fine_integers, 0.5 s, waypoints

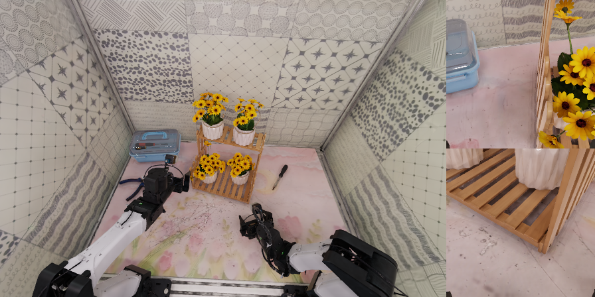R 269 -95 62, 85 31 -43, 35 -94 3, 94. L 376 223 209, 90 -15 -41, -17 -98 -1, 94. Camera -59 39 857, 67 0 -75, 4 -100 3
26937,-9451,6183,-24762,-4745,-15751,9420,37608,22258,20874,25608,-2337,16546,9420

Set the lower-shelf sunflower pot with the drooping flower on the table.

29137,-997,6750,-23432,-5660,-15838,9420,39644,17621,27020,24727,-3746,16389,9420
